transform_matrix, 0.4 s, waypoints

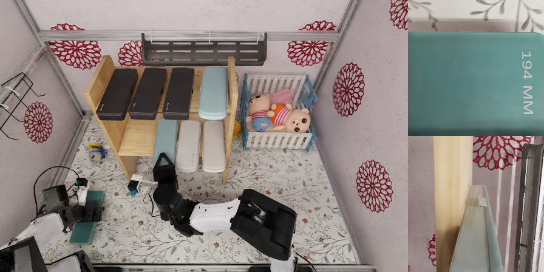R 310 71 224, 98 21 -1, 1 2 100, 42. L 232 367 22, 52 -1 -85, -1 -100 0, 91. Camera -127 -64 883, 64 0 -77, 0 -100 0
right matrix: -0.207 0.008 0.978 0.310 0.978 0.021 0.206 0.071 -0.019 1.000 -0.012 0.224; gripper: 0.042
left matrix: 0.852 -0.005 0.524 0.232 -0.002 -1.000 -0.006 0.367 0.524 0.004 -0.852 0.022; gripper: 0.091

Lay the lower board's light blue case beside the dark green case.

right matrix: -0.208 0.007 0.978 0.310 0.978 0.019 0.208 0.071 -0.017 1.000 -0.010 0.225; gripper: 0.000
left matrix: 0.852 -0.005 0.524 0.232 -0.002 -1.000 -0.006 0.367 0.524 0.004 -0.852 0.023
